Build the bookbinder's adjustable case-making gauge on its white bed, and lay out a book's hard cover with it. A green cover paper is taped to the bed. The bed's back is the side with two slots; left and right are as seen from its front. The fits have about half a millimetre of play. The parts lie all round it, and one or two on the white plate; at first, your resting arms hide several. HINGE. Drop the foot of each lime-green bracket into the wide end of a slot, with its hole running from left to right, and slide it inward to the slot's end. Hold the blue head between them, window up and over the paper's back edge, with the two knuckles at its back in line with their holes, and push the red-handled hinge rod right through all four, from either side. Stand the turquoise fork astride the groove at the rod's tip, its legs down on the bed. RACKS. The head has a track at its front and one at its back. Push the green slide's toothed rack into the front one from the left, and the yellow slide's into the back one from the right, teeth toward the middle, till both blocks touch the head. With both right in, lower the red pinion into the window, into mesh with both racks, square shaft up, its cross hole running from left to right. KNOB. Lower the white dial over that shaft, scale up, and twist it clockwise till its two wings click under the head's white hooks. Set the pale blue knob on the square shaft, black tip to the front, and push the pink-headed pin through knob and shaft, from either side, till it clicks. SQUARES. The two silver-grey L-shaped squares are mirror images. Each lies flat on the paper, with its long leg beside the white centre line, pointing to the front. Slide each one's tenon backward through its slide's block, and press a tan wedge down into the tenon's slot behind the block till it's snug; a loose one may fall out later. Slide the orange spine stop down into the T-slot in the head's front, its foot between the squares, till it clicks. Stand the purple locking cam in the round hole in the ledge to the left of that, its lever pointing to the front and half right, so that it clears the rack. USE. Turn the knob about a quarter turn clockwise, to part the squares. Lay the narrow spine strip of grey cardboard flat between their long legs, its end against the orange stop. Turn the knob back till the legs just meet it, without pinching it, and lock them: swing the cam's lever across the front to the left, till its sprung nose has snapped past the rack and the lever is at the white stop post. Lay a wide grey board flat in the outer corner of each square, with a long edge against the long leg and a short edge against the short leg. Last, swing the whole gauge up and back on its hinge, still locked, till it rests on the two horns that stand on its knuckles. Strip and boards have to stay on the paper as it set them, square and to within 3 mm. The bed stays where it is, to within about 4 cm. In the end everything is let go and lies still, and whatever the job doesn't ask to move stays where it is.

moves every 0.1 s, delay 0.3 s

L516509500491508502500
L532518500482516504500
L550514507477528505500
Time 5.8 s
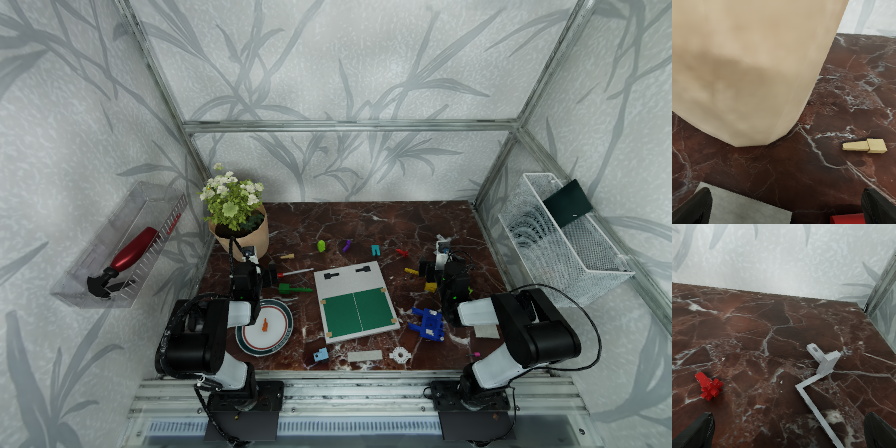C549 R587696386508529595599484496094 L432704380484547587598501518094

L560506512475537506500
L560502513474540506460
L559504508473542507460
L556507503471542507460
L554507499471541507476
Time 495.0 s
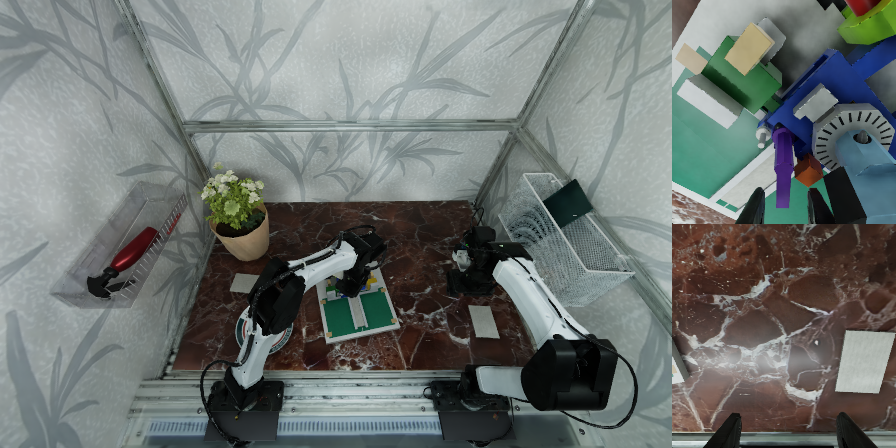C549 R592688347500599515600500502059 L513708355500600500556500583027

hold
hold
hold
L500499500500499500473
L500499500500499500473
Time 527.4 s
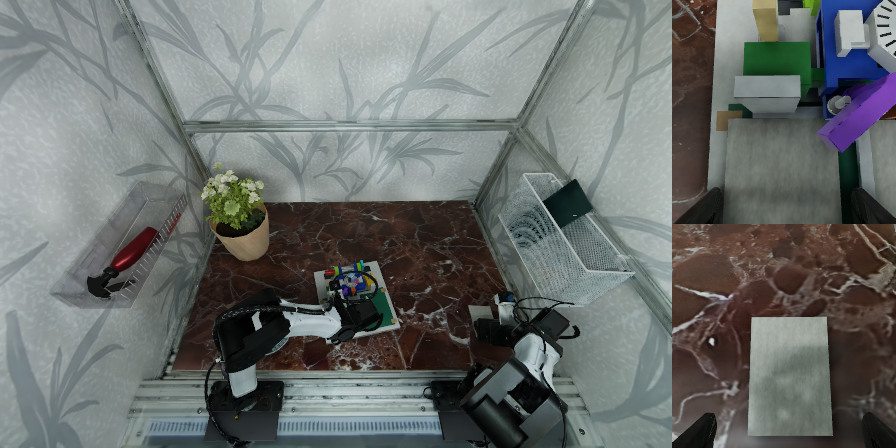C549 R621712332502582558600500496091 L501719343489582556598500520081

L503500500
L505498501501500494500
L507496502502501490500
L506494502503501487500
L504493502503501484500
L500494501502500486500
L497495500501500490500
L498497499500500494500
L498498498499501496500
L498498498
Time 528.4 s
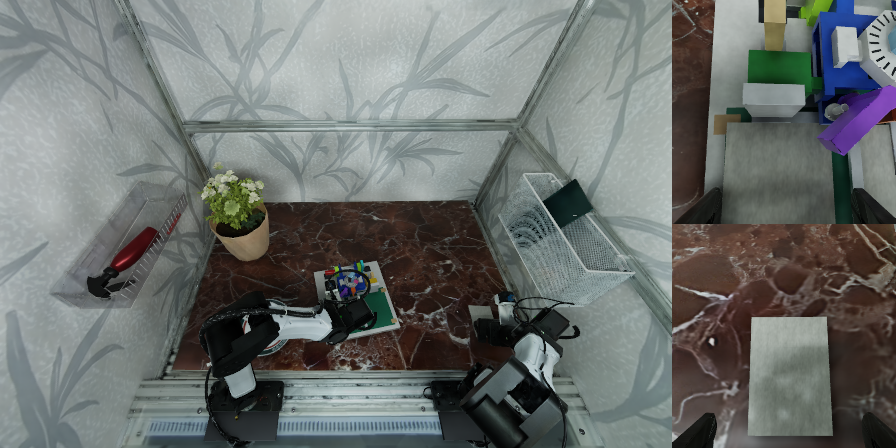C549 R621713332502582558600500496091 L501717343498581559597487520081

L499499498
L499499498
L498499498
L498499498
L499499498
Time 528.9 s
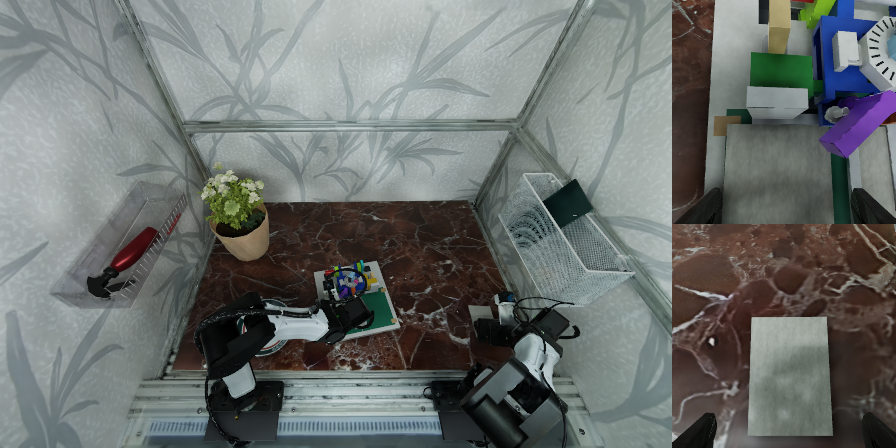C549 R621713332502582558600500496091 L500717343500581559597486519081

L499500498
hold
hold
hold
L500501499
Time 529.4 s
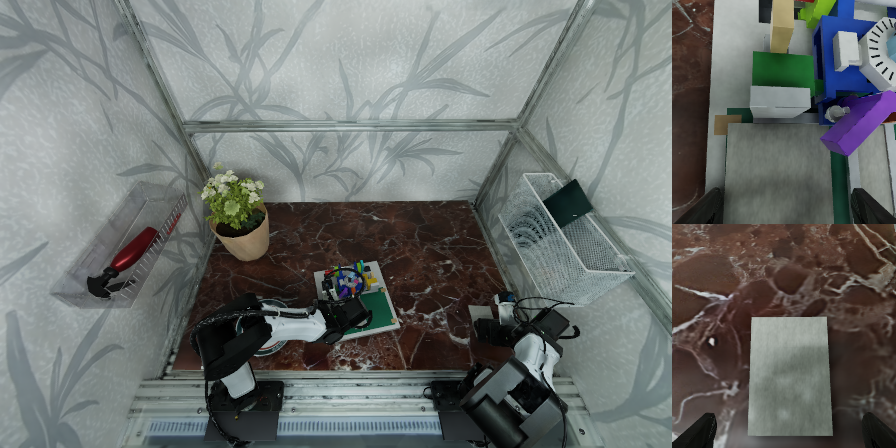C549 R621713332502582558600500496091 L500717343502581558597484519081

L502503498
L502503498
L502503498
L504503500
L507503500
L510503501
L513503502
L514502502
L513502502
L511502502
L509502502
L509502502
L508502502
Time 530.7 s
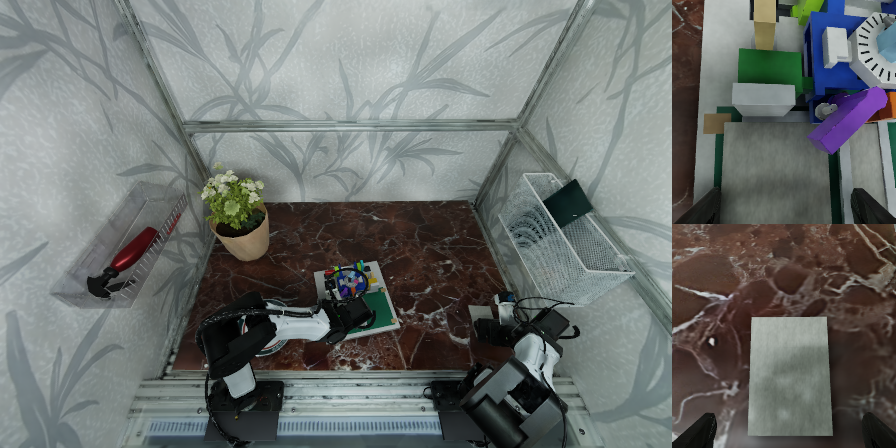C549 R621713332502582558600500496091 L502717343501582558597485519081

L508502502
L508502502
L507502501
L505502500
L503502500
L502502500
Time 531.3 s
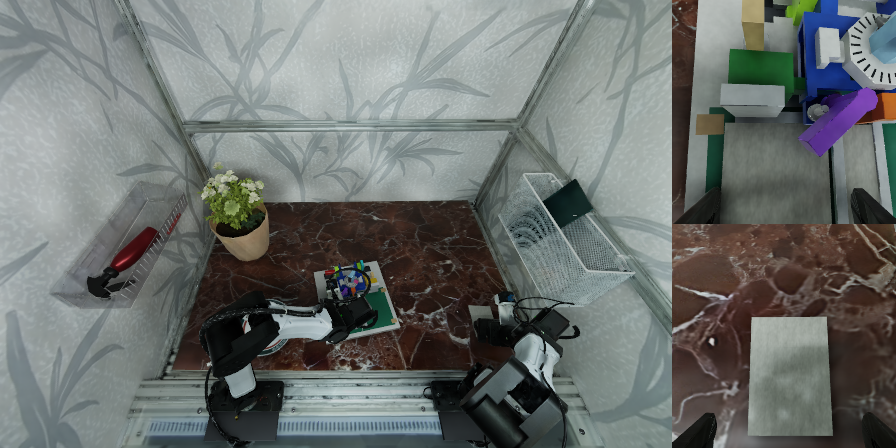C549 R621713332502582558600500496091 L503717344501581558597485519081

L502502499
L502502499
L501501500
L501501500
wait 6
R505502505502501498500
R509504510504501496500
R509511513504501496500
R508515514504501496500
R506516512503501497500
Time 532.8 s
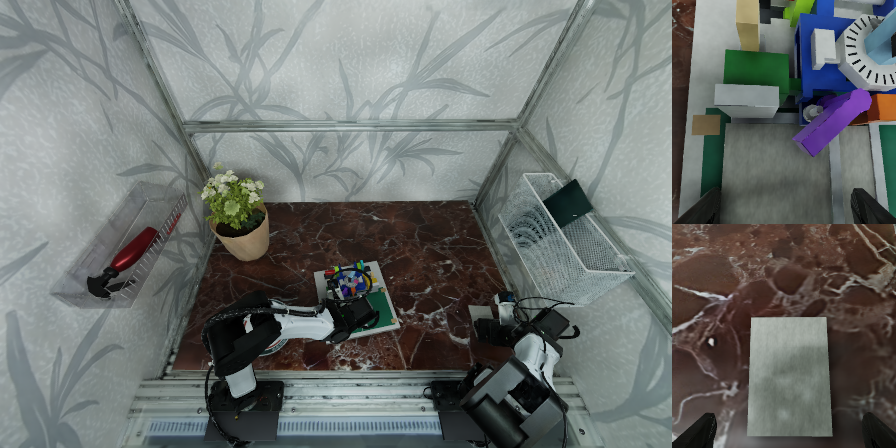C549 R621713332503581558600500496091 L504717344501581559597485520081

R506514511502502497500
R504511508501501498500
R502509505500501499500
R503505503
R503502502
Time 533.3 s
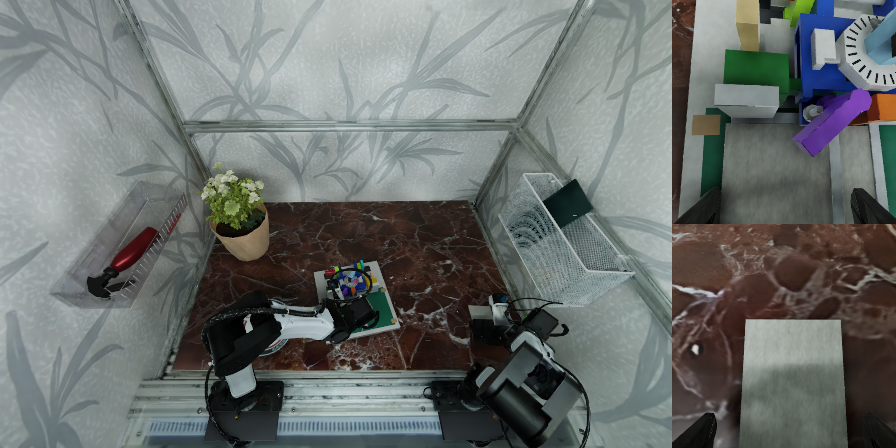C549 R621721335501581558600500497091 L504717344501581559597485520081

R503501501
R502501501
R502501501
hold
hold
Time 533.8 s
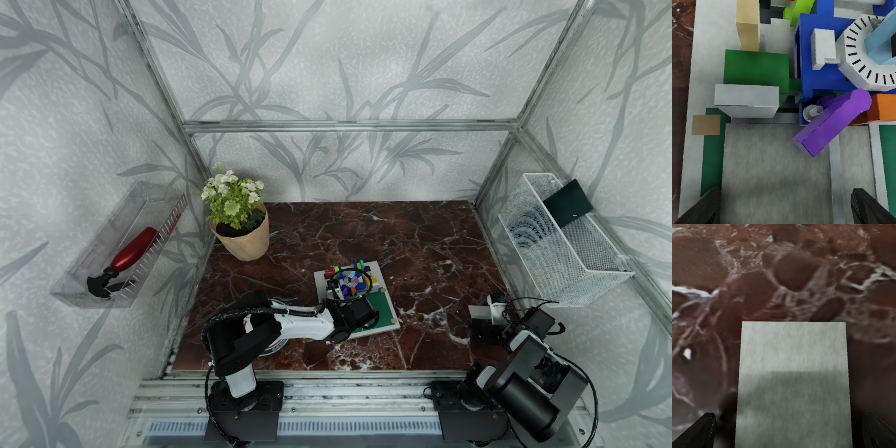C549 R621722336502581558600500497091 L504717344501581559597485520081

hold
hold
hold
hold
R499501499
